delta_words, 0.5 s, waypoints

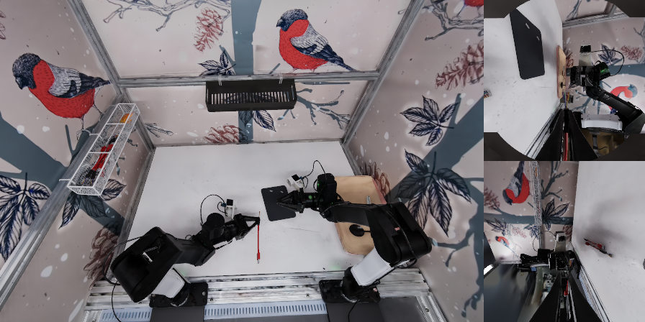R 142 729 389, -99 11 0, 11 99 5, 12. L 46 756 323, 90 19 40, 21 -98 -1, 7. Camera 891, -1 77 64, 100 1 0

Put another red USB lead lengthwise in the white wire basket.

R left 26 up 19 tipnear 4 cw 1 tipleft 6 close 12 L right 2 up 44 away 3 ccw 7 tipright 11 close 7
